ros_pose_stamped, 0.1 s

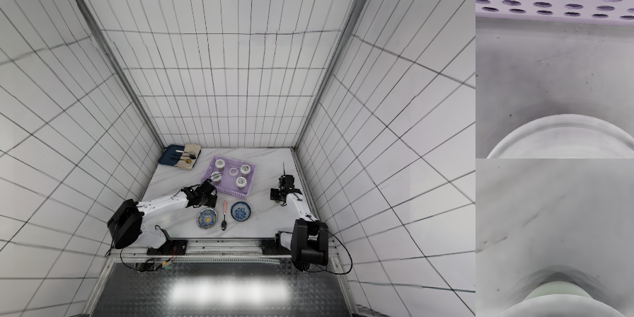R 268 -340 63, 39 -6 -92, -15 -99 1, 89. L 247 111 68, 40 -7 -91, -22 -97 -2, 90. Camera -127 -78 901, 64 0 -77, 0 -100 0
right_pose: {position: {x: 0.2677, y: -0.3399, z: 0.0632}, orientation: {x: 0.977, y: -0.072, z: 0.202, w: 0.018}}
right_gripper: {position: 0.0886}
left_pose: {position: {x: 0.2466, y: 0.1106, z: 0.0680}, orientation: {x: 0.971, y: -0.113, z: 0.208, w: 0.013}}
left_gripper: {position: 0.0895}

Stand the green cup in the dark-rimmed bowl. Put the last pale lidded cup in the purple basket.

right_pose: {position: {x: 0.2698, y: -0.3409, z: 0.0614}, orientation: {x: 0.977, y: -0.072, z: 0.202, w: 0.018}}
right_gripper: {position: 0.0787}
left_pose: {position: {x: 0.2499, y: 0.1048, z: 0.0641}, orientation: {x: 0.971, y: -0.120, z: 0.206, w: 0.023}}
left_gripper: {position: 0.0844}
